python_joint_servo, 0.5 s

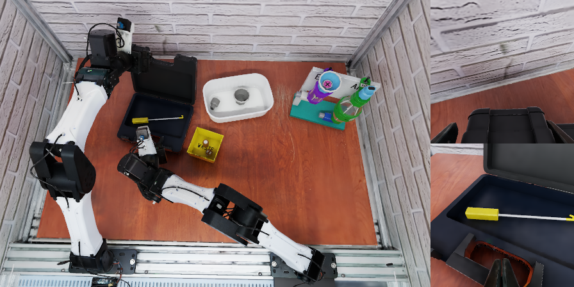R joints 63 144 106 1 46 29, 384 194 56, 88 18 -44, 19 -98 -1, 0. L joints -4 130 117 -21 7 6, 642 235 193, 80 -19 -57, -23 -97 -1, 86. Camera 67 -30 911, 34 0 -94, 2 -100 1
right.servo_j([1.107, 2.517, 1.847, 0.021, 0.797, 0.509])
right.gripper.move(0.000)
left.servo_j([-0.066, 2.272, 2.045, -0.371, 0.127, 0.100])
left.gripper.move(0.086)

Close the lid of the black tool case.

right.servo_j([1.099, 2.534, 1.825, 0.046, 0.774, 0.502])
left.servo_j([-0.073, 2.284, 2.058, -0.379, 0.123, 0.093])
